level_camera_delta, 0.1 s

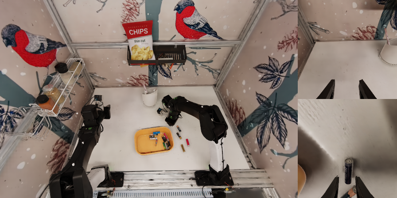R 152 828 452, 0 100 -1, 55 1 84, 25. L -274 644 472, 5 39 92, 100 -1 -5, 37. Camera 858, -1 77 63, 100 1 0

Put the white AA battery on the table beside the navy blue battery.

R485419484501490506491 L500500500500500500501
